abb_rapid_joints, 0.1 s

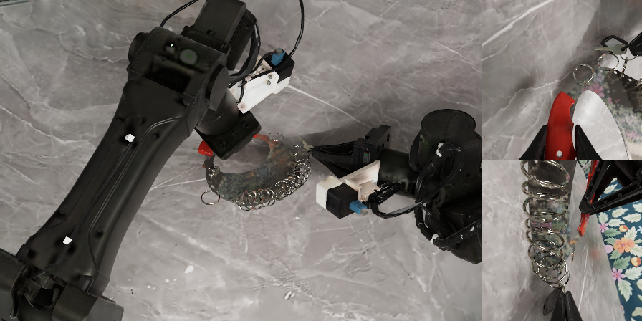R joints 7 97 28 38 -42 -76, 350 -153 63, 54 74 -40, 67 -9 74, 2. L joints -36 142 140 -77 11 25, 396 -33 93, 2 -25 -97, -90 -43 9, 29. Camera 145 8 754, 30 -6 -95, -21 -98 0
T_ROB_R: MoveAbsJ [6.7,96.9,27.8,37.9,-42.1,-76.2], vmax, fine, tool0;
T_ROB_R: g_MoveTo 2.0;
T_ROB_L: MoveAbsJ [-36.4,141.6,139.9,-77.3,11.2,24.7], vmax, fine, tool0;
T_ROB_L: g_MoveTo 29.0;

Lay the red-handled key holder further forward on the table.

T_ROB_R: MoveAbsJ [7.0,97.1,27.9,39.1,-42.2,-76.5], vmax, fine, tool0;
T_ROB_R: g_MoveTo 0.0;
T_ROB_L: g_MoveTo 0.0;
